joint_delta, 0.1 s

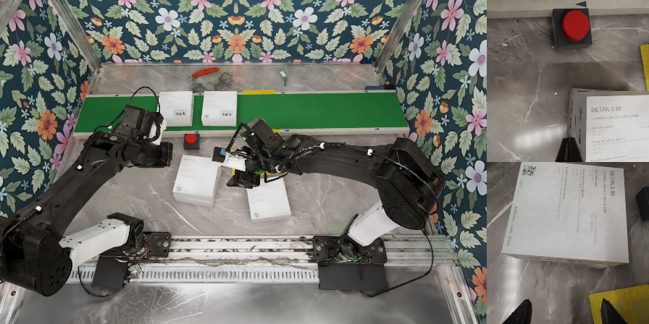R joints 53 87 52 -17 -20 -28, 184 32 101, 6 65 -76, 100 -4 4, 53. L joints -15 58 42 -47 8 -15, 226 221 117, 38 -24 -89, -9 -97 22, 0. Camera -180 -17 838, 48 2 -88, 3 -100 -1

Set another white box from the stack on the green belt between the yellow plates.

R536494487566545570501 L505478455558516495500
